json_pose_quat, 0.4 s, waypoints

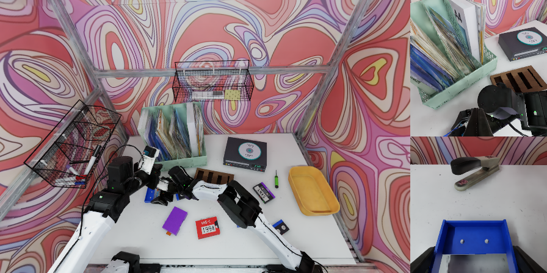R 316 280 35, -2 90 -43, 100 2 -1, 79. L 311 206 268, 79 -39 -47, -48 -88 -6, 0. Camera -89 3 843, 70 3 -71, 1 -100 -3
{"right": {"position": [0.316, 0.280, 0.035], "rotation": [0.385, -0.593, -0.601, -0.373], "gripper": 0.079}, "left": {"position": [0.311, 0.206, 0.268], "rotation": [0.100, 0.826, -0.226, 0.506], "gripper": 0.000}}

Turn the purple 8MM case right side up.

{"right": {"position": [0.323, 0.283, 0.025], "rotation": [0.383, -0.595, -0.591, -0.387], "gripper": 0.037}, "left": {"position": [0.312, 0.206, 0.269]}}
